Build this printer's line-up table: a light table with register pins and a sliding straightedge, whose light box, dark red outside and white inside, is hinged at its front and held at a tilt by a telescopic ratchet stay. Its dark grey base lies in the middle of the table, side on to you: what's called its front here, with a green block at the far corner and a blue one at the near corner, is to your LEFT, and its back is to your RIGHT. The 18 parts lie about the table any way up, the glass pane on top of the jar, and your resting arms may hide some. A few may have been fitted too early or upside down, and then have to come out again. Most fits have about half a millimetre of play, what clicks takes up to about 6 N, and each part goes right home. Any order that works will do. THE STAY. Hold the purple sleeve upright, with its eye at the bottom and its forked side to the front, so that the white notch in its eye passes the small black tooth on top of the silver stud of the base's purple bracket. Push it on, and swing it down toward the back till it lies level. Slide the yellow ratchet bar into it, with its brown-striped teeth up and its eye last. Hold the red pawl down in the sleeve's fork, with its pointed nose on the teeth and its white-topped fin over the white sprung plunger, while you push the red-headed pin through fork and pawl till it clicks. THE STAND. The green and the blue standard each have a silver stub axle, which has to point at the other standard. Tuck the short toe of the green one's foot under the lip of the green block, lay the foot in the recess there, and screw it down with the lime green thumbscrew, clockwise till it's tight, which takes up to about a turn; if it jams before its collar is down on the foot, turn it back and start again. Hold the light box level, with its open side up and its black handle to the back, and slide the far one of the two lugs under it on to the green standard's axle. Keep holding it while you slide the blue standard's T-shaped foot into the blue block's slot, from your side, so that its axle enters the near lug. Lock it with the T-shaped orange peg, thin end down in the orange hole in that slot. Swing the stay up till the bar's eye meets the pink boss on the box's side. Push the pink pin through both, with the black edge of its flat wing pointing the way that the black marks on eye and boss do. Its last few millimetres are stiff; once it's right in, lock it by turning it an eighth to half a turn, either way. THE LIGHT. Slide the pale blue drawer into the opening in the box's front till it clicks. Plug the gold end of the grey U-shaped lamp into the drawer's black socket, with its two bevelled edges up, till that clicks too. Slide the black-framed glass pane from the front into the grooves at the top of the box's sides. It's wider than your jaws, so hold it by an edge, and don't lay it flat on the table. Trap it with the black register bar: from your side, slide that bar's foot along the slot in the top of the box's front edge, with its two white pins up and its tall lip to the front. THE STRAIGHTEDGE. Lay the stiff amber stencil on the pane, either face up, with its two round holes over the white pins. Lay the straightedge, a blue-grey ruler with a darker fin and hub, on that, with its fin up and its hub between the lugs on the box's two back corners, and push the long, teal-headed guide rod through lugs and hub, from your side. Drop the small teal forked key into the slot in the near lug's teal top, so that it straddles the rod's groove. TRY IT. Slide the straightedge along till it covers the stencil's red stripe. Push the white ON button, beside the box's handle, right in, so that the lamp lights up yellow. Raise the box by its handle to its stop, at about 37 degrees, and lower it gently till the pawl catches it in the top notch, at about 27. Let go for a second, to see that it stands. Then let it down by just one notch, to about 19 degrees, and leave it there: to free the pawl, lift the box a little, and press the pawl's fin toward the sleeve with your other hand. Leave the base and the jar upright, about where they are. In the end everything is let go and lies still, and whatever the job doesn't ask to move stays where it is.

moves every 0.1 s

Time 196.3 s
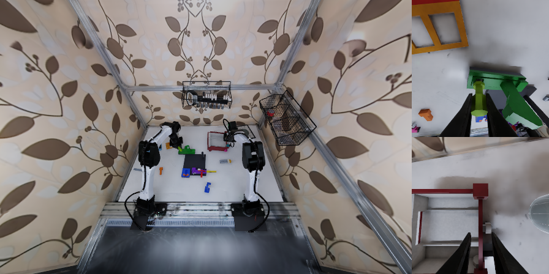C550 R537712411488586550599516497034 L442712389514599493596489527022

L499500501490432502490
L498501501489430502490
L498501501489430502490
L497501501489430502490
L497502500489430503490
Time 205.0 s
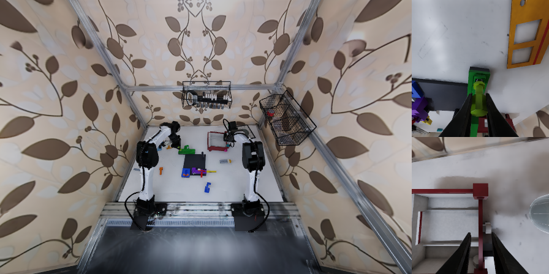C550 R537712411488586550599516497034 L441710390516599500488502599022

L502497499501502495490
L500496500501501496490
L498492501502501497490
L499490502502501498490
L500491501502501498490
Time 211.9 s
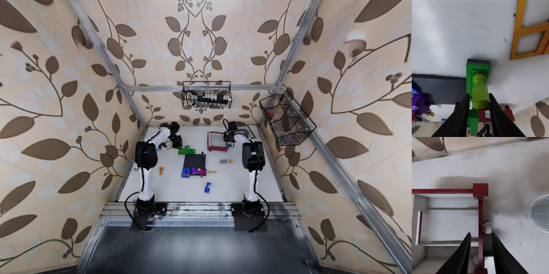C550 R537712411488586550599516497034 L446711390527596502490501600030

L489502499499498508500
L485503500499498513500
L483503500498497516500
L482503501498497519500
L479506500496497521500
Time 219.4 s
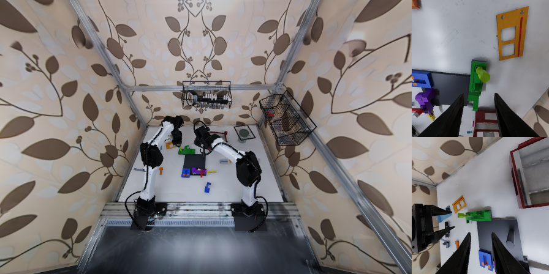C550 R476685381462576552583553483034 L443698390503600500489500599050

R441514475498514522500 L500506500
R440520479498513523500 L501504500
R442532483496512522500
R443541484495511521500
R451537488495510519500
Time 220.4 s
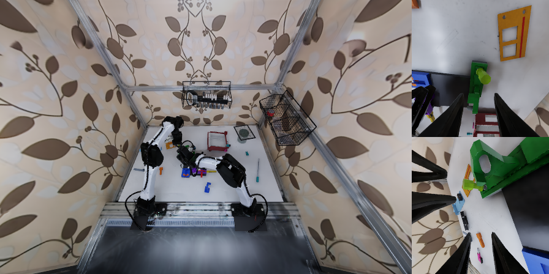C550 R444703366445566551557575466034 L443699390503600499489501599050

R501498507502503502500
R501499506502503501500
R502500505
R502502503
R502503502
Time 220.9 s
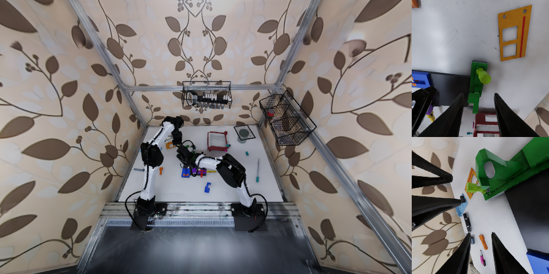C550 R444702368445564554555576466034 L443699390503600499489501599050

R502504501
R501504500
R501504499
R501503499
R501502500
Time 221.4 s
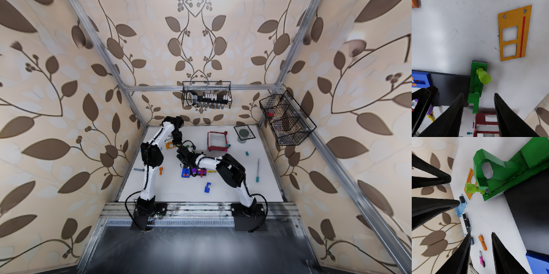C550 R444702368445564554555576466034 L443699390503600499489501599050

hold
hold
L500497500501511501500
L499495501501521501500
L499492501501535501500
L498489502501545501500
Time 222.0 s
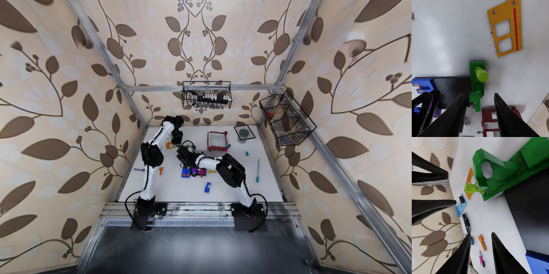C550 R444702368445564554555576466034 L443698391503600500510500600050

L498489500503551502500
L497491499505554502500
L496492498506555503500
L497484503510556501500
L499476508513557500500
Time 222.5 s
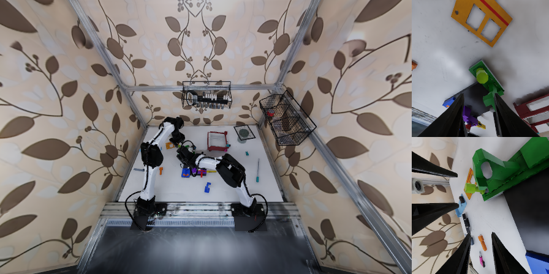C550 R444703368445564554555576466034 L443700389501600498567501574050

L499475509513557500500
L498481508510557502500
L497486507507557503500
L496490506504557503500
L496493506502557504500
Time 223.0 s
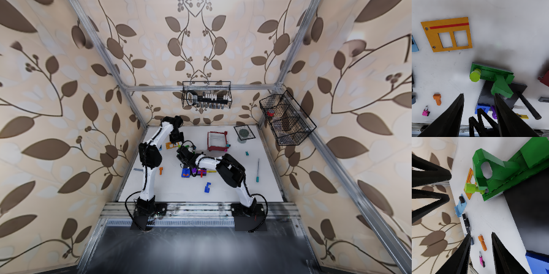C550 R444703368445564554555576466034 L443697391501600503599498515050

L496499505499557504500
L496508502496557505500
L495512500496554505500
L495511499497552503500
L495511500500546502500
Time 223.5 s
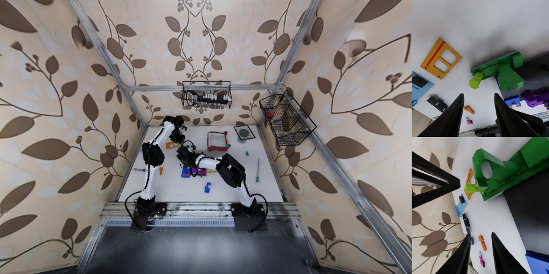C550 R444703368445564554555576466034 L443700392499600499588501452050

L496514501501541501500
L497517502502530500500
L498510508505521499500
L499503511507513498500
L500503510507507498500
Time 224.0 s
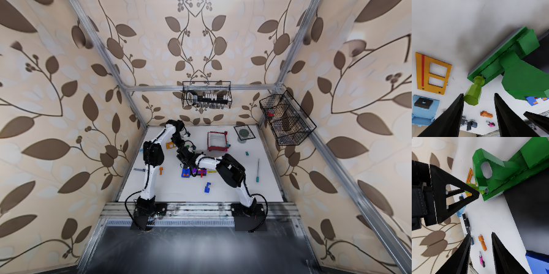C550 R444703368445564554555576466034 L441710390496600494569499427050

L500502509507504498500
L500501509507502498500
L501494510507501498500
L501488510508501498500
L500485509507500498500
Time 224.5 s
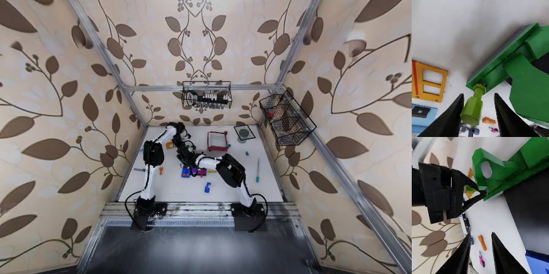C550 R444703367445564554555576466034 L441715390496600495567499426050

L500485508507500498500
L500485507506500498500
L500485506506500498500
L499485505505500499500
L500488504504500499500
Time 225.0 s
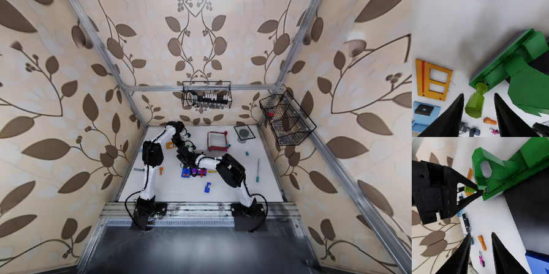C550 R444703367445564554555576466034 L441712391498600499567501426050

L500494503
hold
hold
hold
hold
L500501498500500500478
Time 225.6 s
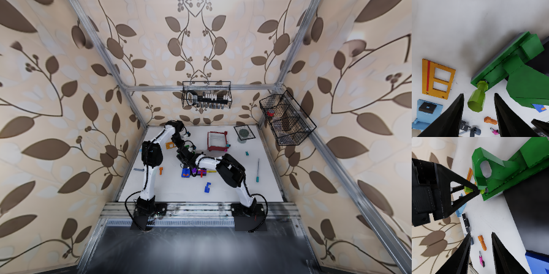C550 R444703367445564554555576466034 L441711392498600500567502426045

L501501497500500500478
L501501496500500500489
L502499495
L503497495
L504496495
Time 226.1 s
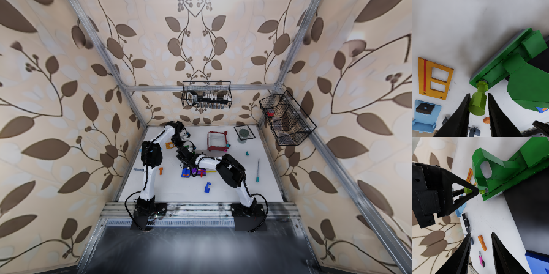C550 R444703367445564554555576466034 L441712391498600500567502426029

L505497495
L505497495
L504498496
L504498496
L504498497
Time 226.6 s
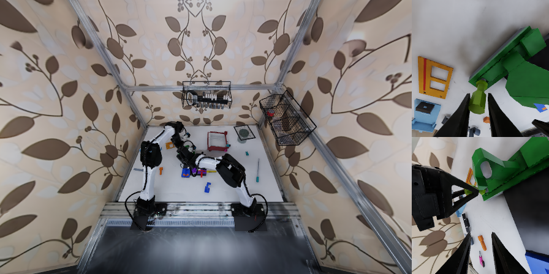C550 R444703367445564554555576466034 L441712390498600500567502426029

L504498497
L504498497
L504499498
L502499498
hold
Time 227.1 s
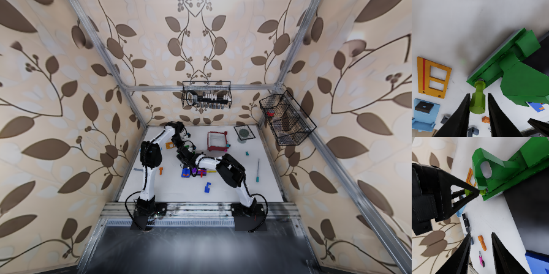C550 R444703367445564554555576466034 L442711390498600501567502426029

hold
hold
L500500500499494500500
L500500500499489500500
L501500500499482500500
L501500501499477500500
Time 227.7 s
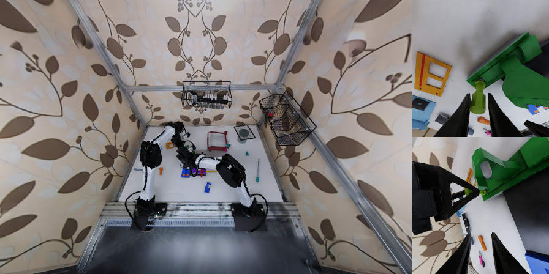C550 R444703367445564554555576466034 L442711390498600501575502434029

L501500501499474500500
L502500501499472500500
L502501500499471500500
L502502500499471500500
L502502500499471500500
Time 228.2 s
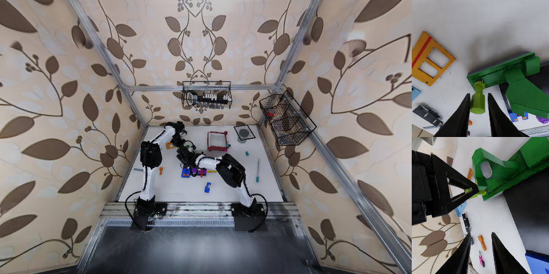C550 R444703367445564554555576466034 L443711390498600500593502462029

L501502500499471500500
L501502500498472500500
L501502500498474500500
L502502500499482500500
L501503499498489500500
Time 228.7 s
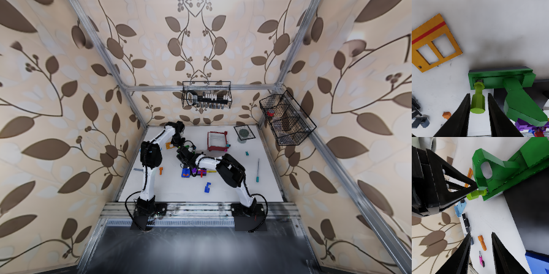C550 R444703367445564554555576466034 L443710390499600500600501491029

L501504499498495500500
L501504499498497500500
L501504499
L501504499
L501504499
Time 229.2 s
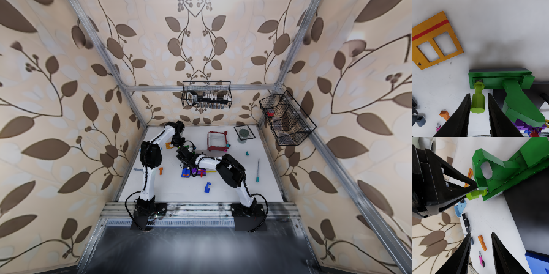C550 R444703367445564554555576466034 L443710390499600500600501495029

L501504499
L500506499
L500506499
L500507499
L500506499
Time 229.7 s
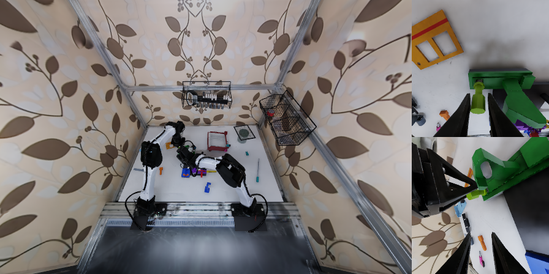C550 R444703367445564554555576466034 L443711390499600499600501495029

L500503500
hold
L500500500500501500495
L500500500500501500495
L500500500500501500490
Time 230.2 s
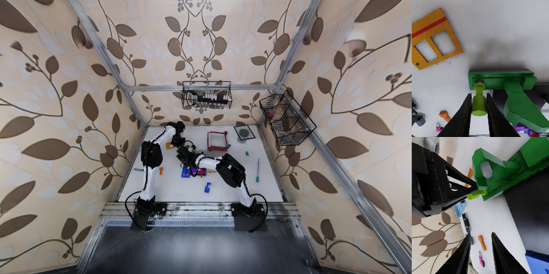C550 R444703367445564554555576466034 L443711390499600499600501495024

L500500500500500500490
L500500500500500500490
L500500500500500500495
L500500500500500500495
L500500500500500500495
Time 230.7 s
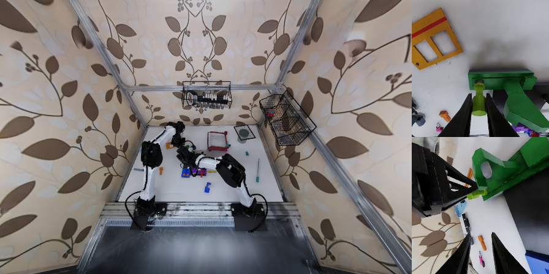C550 R444703367445564554555576466034 L443711390499600499600501495023

L500500500500500500505
hold
hold
L500500500500500500514
L500500500500500500506
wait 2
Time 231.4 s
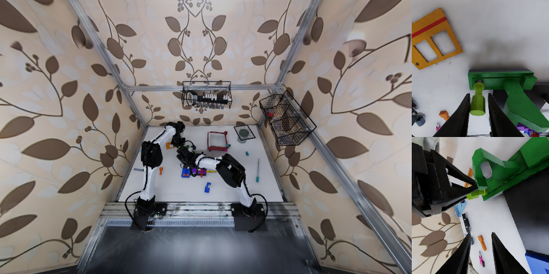C550 R444703367445564554555576466034 L443711390499600499600501495029

hold
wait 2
L500500499502495500500
L500500499504489499500
L500501498506482498500
L500494499509477497500
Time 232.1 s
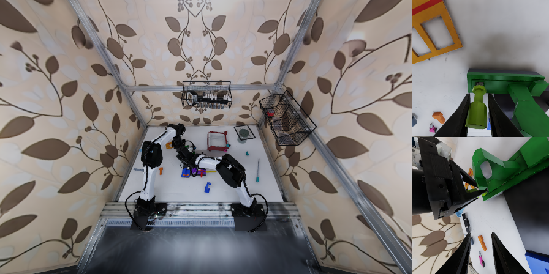C550 R444703367445564554555576466034 L442716387498600496600502504029

L502485504514474495500
L503479508517472495500
L502480509516472496500
L501484509515473496500
L499487509512481498500
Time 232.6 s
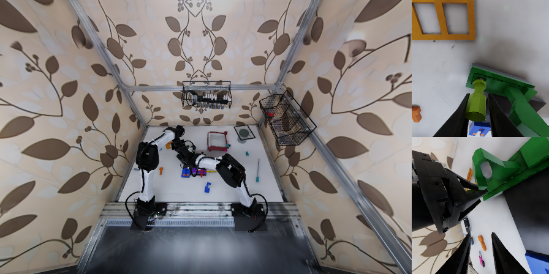C550 R444703367445564554555576466034 L443715385501600505594498533029

L498487508510487499500
L499485509509493499500
L498486507507495499500
L498485505506497500500
L498485505506498500500
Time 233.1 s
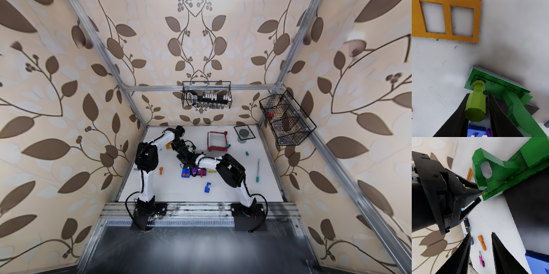C550 R444703367445564554555576466034 L443714387501600509592495540029

L498487504505498500500
L498492503504499500500
L499498501
L499503499
L499503500
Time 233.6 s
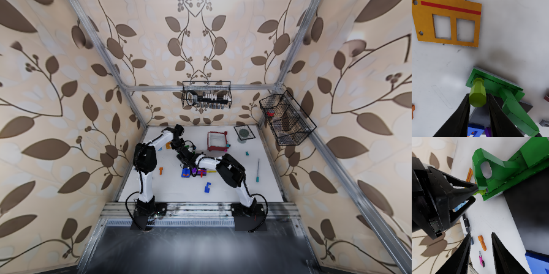C550 R444703367445564554555576466034 L443711388501599513591493541029

L500502500
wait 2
L500501500499500500507
L500501500499500500507
L500501500499500500505
hold
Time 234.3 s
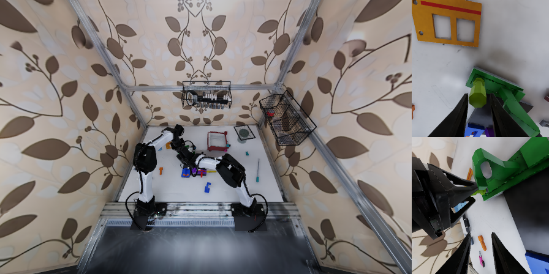C550 R444703367445564554555576466034 L443711388501599513591493541036

hold
hold
L499501501497500499500
L499502502494501497500
L498504502491501495500
L497507499488501495500
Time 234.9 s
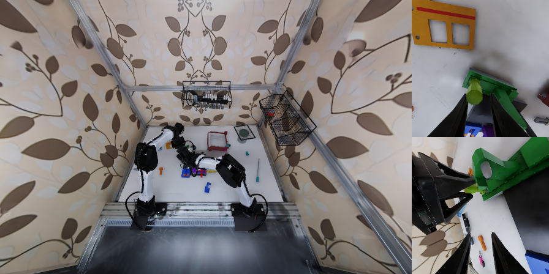C550 R444703367445564554555576466034 L444710390504599512591491541036

L495507497486501494500
L496506495485501494500
L497505494485502494500
L496506492485502494500
L497506490488502495500
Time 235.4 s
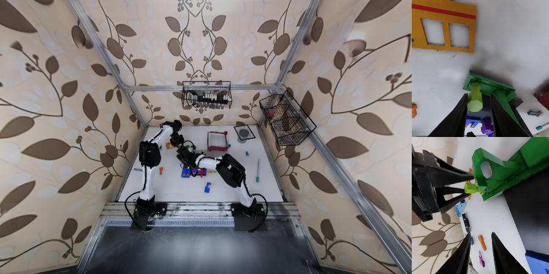C550 R444703367445564554555576466034 L443710393510599500591491541036

L497506488491501497500
L499505488493501498500
L500504492495501499500
L500504494496501499500
L499504495497501499500
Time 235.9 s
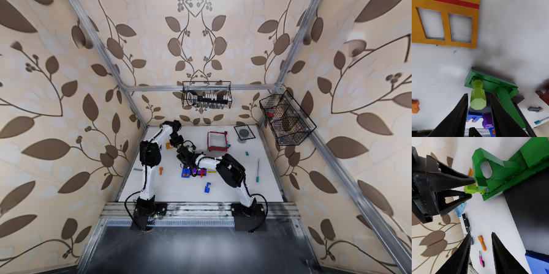C550 R444703367445564554555576466034 L442710391512599495591491541036

L499505496
L499504497
L498504498
L498504498
L499503498
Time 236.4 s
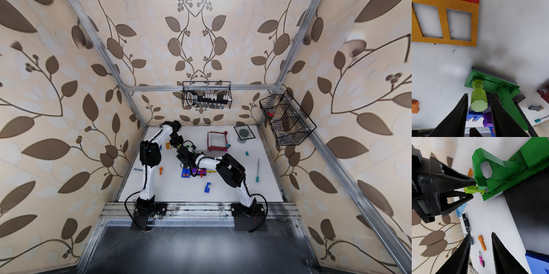C550 R444703367445564554555576466034 L442711390513599493591491541036

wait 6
L500498501
L500498502
L500498501
L500498501
L500498501
L500498501
L500498501
L500498501
L500498502498500500500
L500499503495500500500
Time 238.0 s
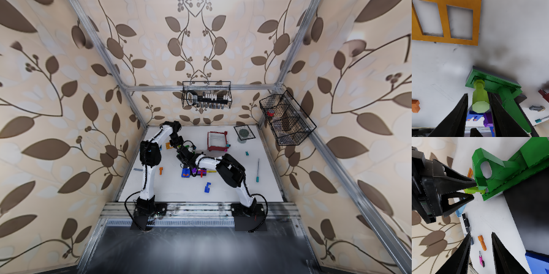C550 R444703367445564554555576466034 L442711391512599492591492541036

L499499504492500500500
L498505499488500501500
L496508492488501501500
L496507488490501501500
L497504486492501501500
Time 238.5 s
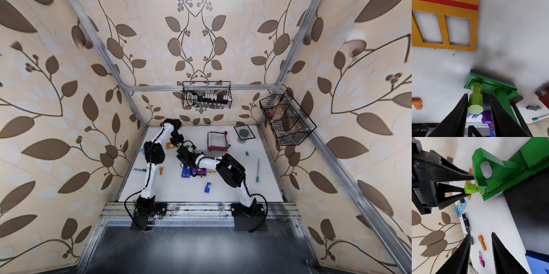C550 R444703367445564554555576466034 L442711393512598486591495541036

L498502491495501500500
L499503494496500500500
L499503497
L500503499
L499503499
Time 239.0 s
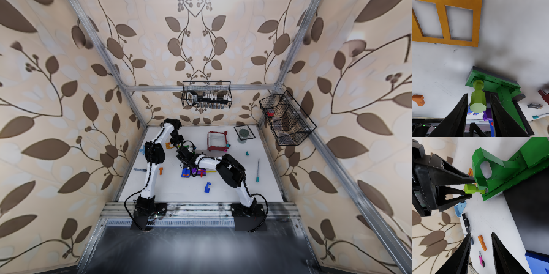C550 R444703367445564554555576466034 L442711391512598483591496541036

L499502499
hold
L500501499500500500464
L500501499500500500464
L500501499500500500480
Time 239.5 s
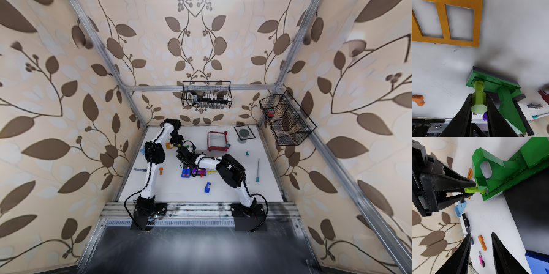C550 R444703367445564554555576466034 L442712391512598483591496542022

L500501499500500500480
L500500499500501501480
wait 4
L500500499500494501490
L500500499501488502490
L500500499501481504490
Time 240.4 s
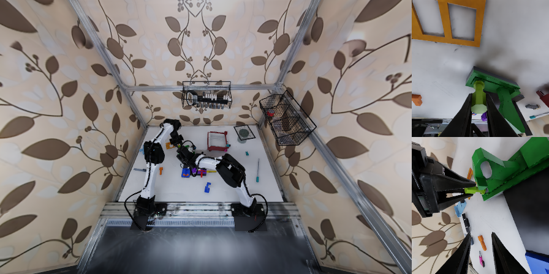C550 R444703367445564554555576466034 L442712391513598484589496546022

L501500499501475505490
L501500499501472505490
L501500500501470506490
L502500500501470506490
L502500500501470507490
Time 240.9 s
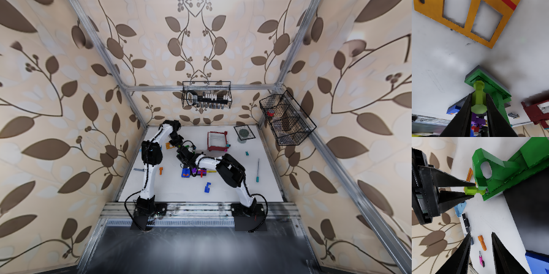C550 R444703367445564554555576466034 L442711391513598489570499571022

L503500500502470507490
L503500500502469507490
L503500500502469506490
L502501500501469506490
L503501500501469506490
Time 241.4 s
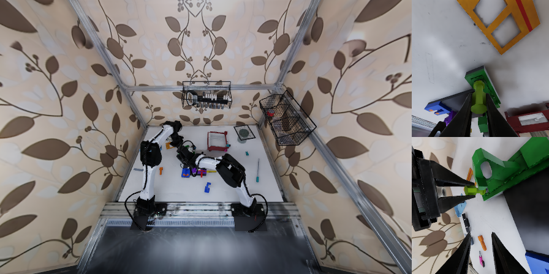C550 R444703367445564554555576466034 L442711390510599494541502591022

L502501500502469506490
L502501500502469506490
L502501500502469506490
L502501500502470505490
L502501500502472505490
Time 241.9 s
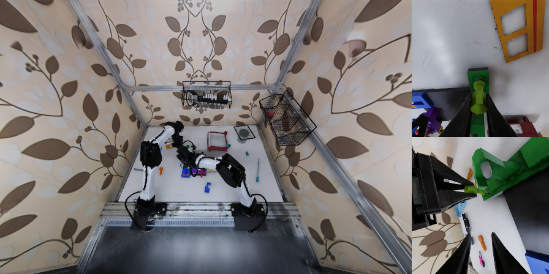C550 R444703367445564554555576466034 L442711390505600498508502600022

L501501500501479504490
L501501501501487503490
L501501501501493502490
L501501501501496502490
L501501501501497502490
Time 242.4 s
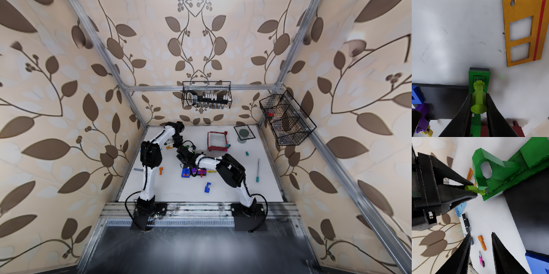C550 R444703367445564554555576466034 L442711390504600499495502600022

L501501501501498502490
hold
hold
R515496504502497497500
R530491508504495495500
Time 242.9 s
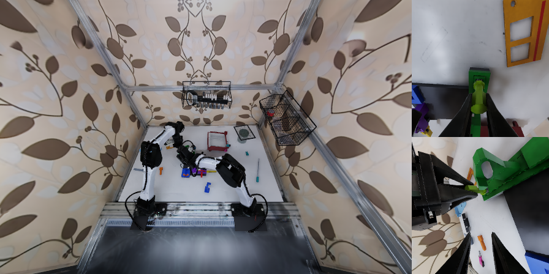C550 R445703368445565553557575467034 L442711390504600499495501600022

R553485513507491491500
R571475518510489489500
R579468520513486488500
R578468517514483487500
R577474512514480485500
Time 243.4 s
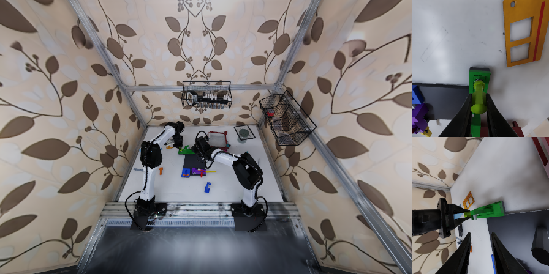C550 R474693379449564558568571482034 L443711390503600499494501600022

R575480509513479484500
R575484508513479484500
R574485508513479484500
R571497513510482482500
R567509518507485479500
